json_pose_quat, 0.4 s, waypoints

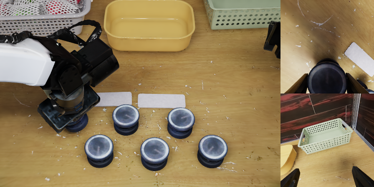R 373 -349 166, 96 -5 -26, -10 -97 -20, 89. L 226 144 60, 36 14 -92, 66 -74 14, 61. Camera -258 -1 726, 63 -1 -78, -1 -100 0
{"right": {"position": [0.373, -0.349, 0.166], "rotation": [0.048, -0.787, 0.103, -0.606], "gripper": 0.089}, "left": {"position": [0.226, 0.144, 0.060], "rotation": [0.000, 0.911, 0.362, 0.197], "gripper": 0.061}}

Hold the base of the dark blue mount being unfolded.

{"right": {"position": [0.354, -0.284, 0.179], "rotation": [0.235, -0.828, 0.131, -0.492]}, "left": {"position": [0.246, 0.118, 0.109], "rotation": [0.193, 0.907, 0.318, 0.198], "gripper": 0.021}}
